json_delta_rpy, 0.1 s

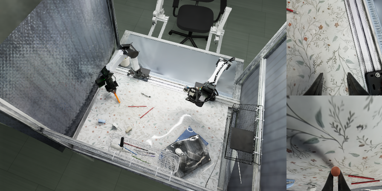R 256 -431 55, 16 24 -96, -72 69 5, 9. L 136 168 125, -10 -56 -82, -98 17 0, 38. Camera 866 33 1448, -43 -14 -89, -32 95 0

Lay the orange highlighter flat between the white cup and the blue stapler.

{"right": {"position": {"x": 0.4, "y": -0.6, "z": -4.3}, "rotation": {"roll": -0.1, "pitch": -0.2, "yaw": 0.2}, "grip": 0.07}}
